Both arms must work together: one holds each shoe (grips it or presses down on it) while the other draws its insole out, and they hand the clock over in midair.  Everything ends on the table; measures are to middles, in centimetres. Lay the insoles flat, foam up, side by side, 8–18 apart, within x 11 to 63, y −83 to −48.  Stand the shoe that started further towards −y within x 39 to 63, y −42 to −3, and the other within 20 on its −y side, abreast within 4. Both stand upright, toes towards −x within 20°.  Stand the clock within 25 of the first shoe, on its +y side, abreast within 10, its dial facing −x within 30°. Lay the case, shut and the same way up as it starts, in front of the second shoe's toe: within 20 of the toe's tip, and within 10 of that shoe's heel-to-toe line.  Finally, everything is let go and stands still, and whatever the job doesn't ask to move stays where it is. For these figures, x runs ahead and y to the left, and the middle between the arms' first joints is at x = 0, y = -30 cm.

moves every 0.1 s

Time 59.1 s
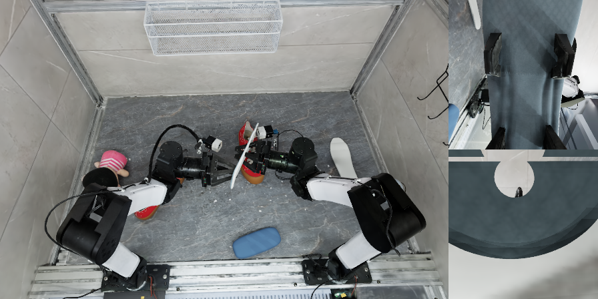C558 R512672358403502523502600500041 L510672341600502493502400504035

R501503500498500500494
R501503500498500500494
R501503500498500500494
R501503500498500500504
R500503500
R500503500
R500503500
R500503500
R500503500
R500503500
R500503500
R500503500
R500503499
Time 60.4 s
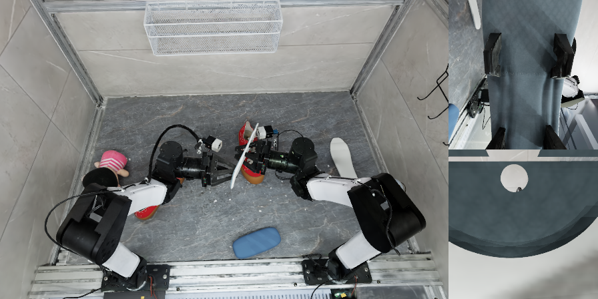C558 R512672358403502523502600500040 L510672341600502493502400504035

R500502499
R500502499
R500502500
R500502500
R500502500
R500502500
R500502499
R500502499
R500502499
R500502500
R500502500
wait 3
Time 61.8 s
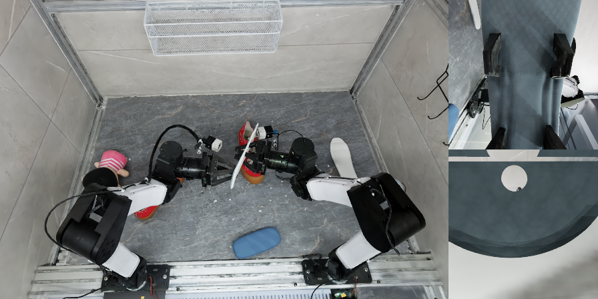C558 R512672358403502523502600499040 L510672341600502493502400504035

L500500500501500500530
L500500500501500500530
L500502500497500501519
R500494501506501500500 L500506500493500502500
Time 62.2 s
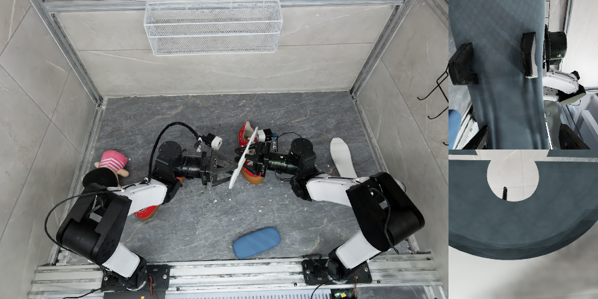C558 R512674357403504522502600492040 L510670341600500493500400495065

R500492501507501500500 L500506500492500502500
R500492501507501500500 L500506500492500502500
R501492502507501500500 L500506500493500502500
R512505498502500495500 L487512501494501504500
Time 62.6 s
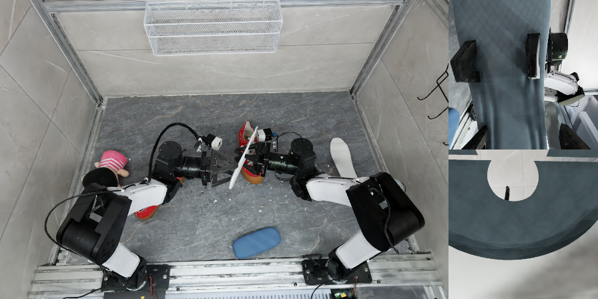C558 R513674357403505522503600495040 L510671341600501493501400499065

R524517493498500491500 L474518503496501505500
R537522491496503486500 L454518513506493506500
R545523490496505484500 L440514519515487507500
R543523491497505481500 L434510518526483510507
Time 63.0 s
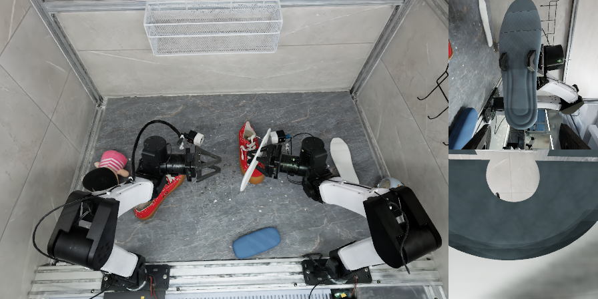C558 R524677357405516528515599495040 L495673349600507506507400493066

R541526491497504479500 L434511515531482513507
R539532492495503477500 L439513512534485517508
R538533494494502475500 L442513514535486520505
R539529498494501473500 L441507519536488523507
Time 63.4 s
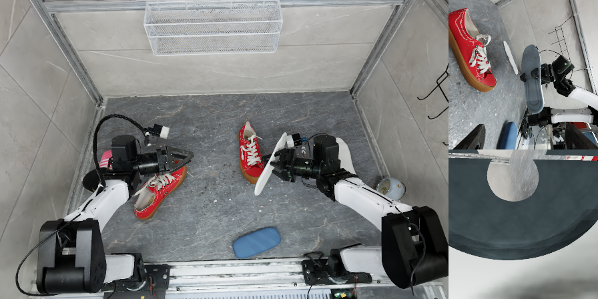C558 R537685357413536533536593491040 L474673355594516531527411464076

R542528500494501471500 L438499523538490525505
R548528501493499467500 L433494525538491527507
R553531500491498464500 L430495525537492529505
R561532502489496460500 L428504523533495533507
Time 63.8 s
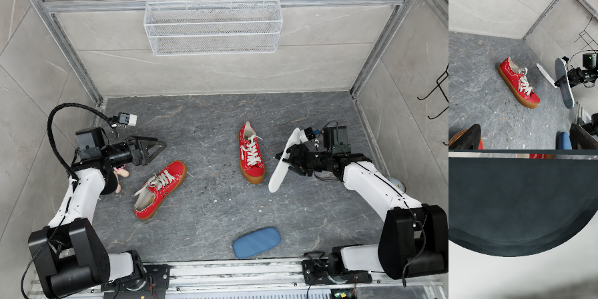C558 R551690362429561535562578490040 L450667365581524553556442441085

R567531501488495457500 L428510522530496536505
R573528500487493455500 L437513521527502539500
R575525499485491454500 L447514520525507540500
R572527498482488456500 L466513519520511535500
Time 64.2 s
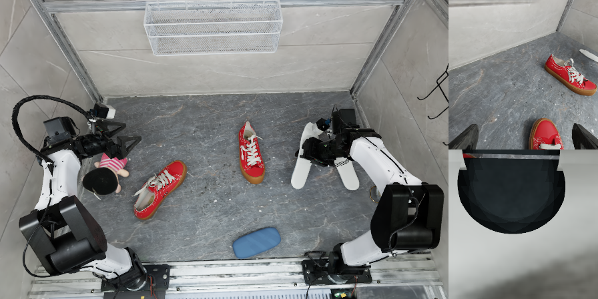C558 R570695369461587529589544490040 L428667375567537564572486432088

R569529499480487458500 L480513516515512529500
R557535502479487464500 L493513506508509518500
R547538505480487469500 L498511500503506510500
R532537504484490478500 L501510497500504504500
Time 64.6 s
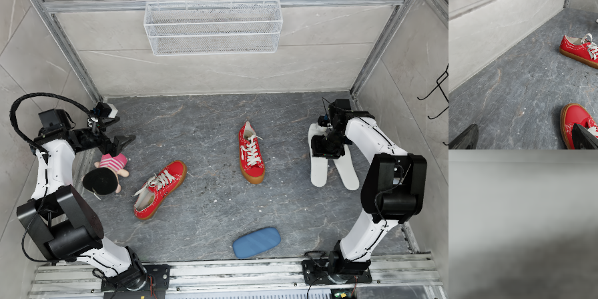C558 R585706375491599512600509498040 L424669378564544564568508427088

R522535502488493484500 L501508497499503501500
R513530496491496491500 L502506498
R508527495494498495500 L502506498
R504524492494500497500 L502505499
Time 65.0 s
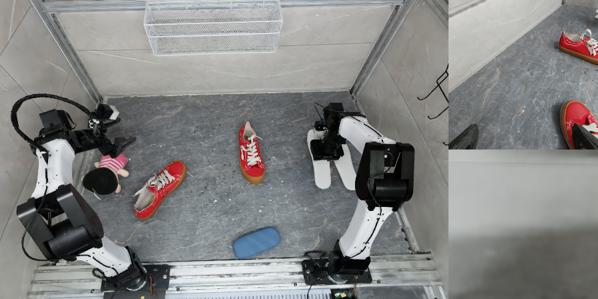C558 R589715376500600506600500503040 L424670377564545562566509426088

R502523487493500498500 L501503499
R501519486493501499500
R500514487493501499500
R500510489494501499535 L501498500
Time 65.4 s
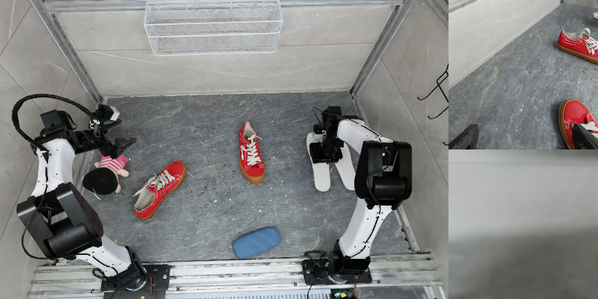C558 R590719376501600505600499503047 L424671377564545562566508425088

R500508490494501500535 L501498500
R500508489494501500520 L501498500
R499508489494501500500
R499508489494501500500
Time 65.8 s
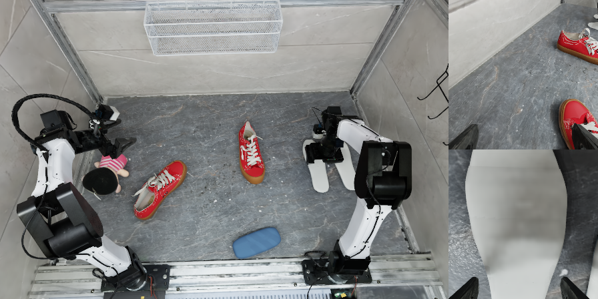C558 R590719376501600505600499504074 L425671377565545562566508425088

R499508489494502500500
R500505491495502500500
R500503492496501500500
R500501495
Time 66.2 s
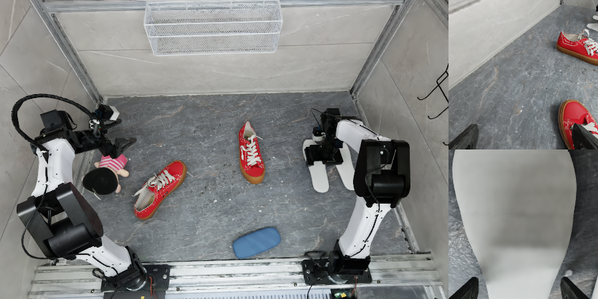C558 R590721374501600501600499503074 L425670377565545562566508425088

R500500497
hold
hold
hold
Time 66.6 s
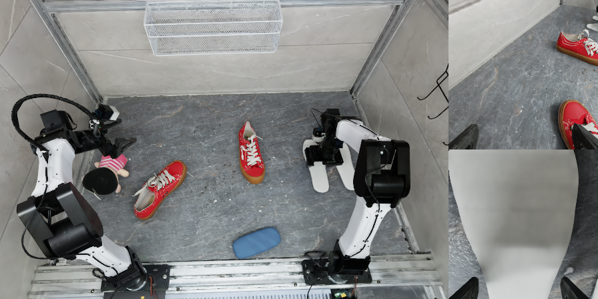C558 R590721373501600500600499503074 L425670377565545562566508425088

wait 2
R499492495498499500500
R499484490496497500500
R495470489498491501500
R491456492502486501500
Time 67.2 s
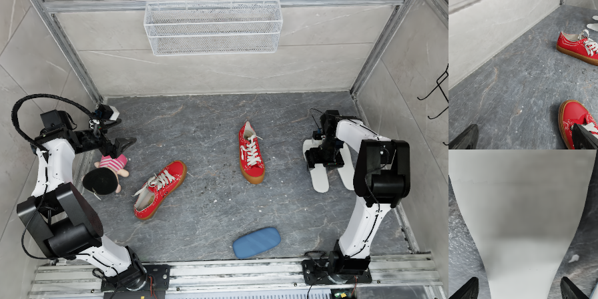C558 R589720369501600493600500505074 L425670377565545562566508425088

R481445489507476501500
R472438484510468502500
R461446469509461503507
R456461454505458502507
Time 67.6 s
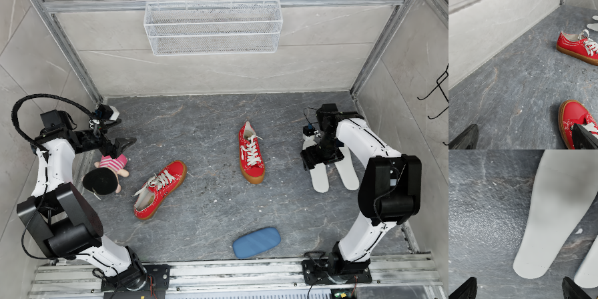C558 R580704363501600502594499535079 L425670377565545562566508425088

R452478442501457502507
R450486441499457503500
R449488443500457504505
R448487444501458506500
